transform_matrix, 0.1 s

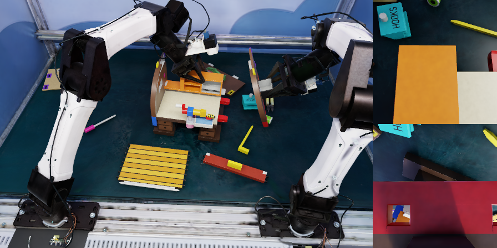R 336 -252 162, 19 62 -76, -94 -10 -32, 40. L 394 -53 155, -10 -68 -72, -99 14 0, 38. Camera -296 -34 686, 67 3 -74, 4 -100 0
right matrix: 0.274 -0.943 0.188 0.336 -0.777 -0.102 0.621 -0.252 -0.567 -0.316 -0.761 0.162; gripper: 0.040
left matrix: -0.105 -0.990 -0.098 0.394 -0.716 0.143 -0.683 -0.053 0.690 -0.001 -0.723 0.155; gripper: 0.038

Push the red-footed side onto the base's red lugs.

right matrix: 0.119 -0.981 0.152 0.333 -0.647 0.040 0.761 -0.224 -0.753 -0.189 -0.630 0.182; gripper: 0.000
left matrix: -0.105 -0.990 -0.097 0.394 -0.717 0.143 -0.683 -0.053 0.689 -0.002 -0.724 0.155; gripper: 0.000
